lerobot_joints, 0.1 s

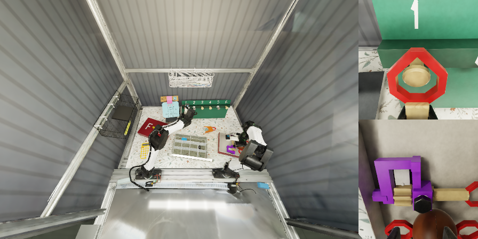R joints -32 83 60 -67 0 -106, 203 -427 92, -1 1 -100, 96 -27 -1, 40. L joints -42 124 98 -5 -37 -20, 507 -17 159, 90 0 -43, -1 -100 -2, 18. Camera -147 49 897, 61 1 -79, -1 -100 -2
{"right_j1.pos": -31.9, "right_j2.pos": 83.3, "right_j3.pos": 60.0, "right_j4.pos": -66.8, "right_j5.pos": 0.1, "right_j6.pos": -105.8, "right_grip.pos": 42, "left_j1.pos": -41.9, "left_j2.pos": 124.5, "left_j3.pos": 97.6, "left_j4.pos": -5.5, "left_j5.pos": -37.2, "left_j6.pos": -20.2, "left_grip.pos": 19}

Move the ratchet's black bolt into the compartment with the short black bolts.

{"right_j1.pos": -31.9, "right_j2.pos": 85.1, "right_j3.pos": 54.1, "right_j4.pos": -58.5, "right_j5.pos": -0.1, "right_j6.pos": -105.8, "right_grip.pos": 43, "left_j1.pos": -41.9, "left_j2.pos": 125.4, "left_j3.pos": 98.3, "left_j4.pos": -6.5, "left_j5.pos": -37.6, "left_j6.pos": -20.9, "left_grip.pos": 0}
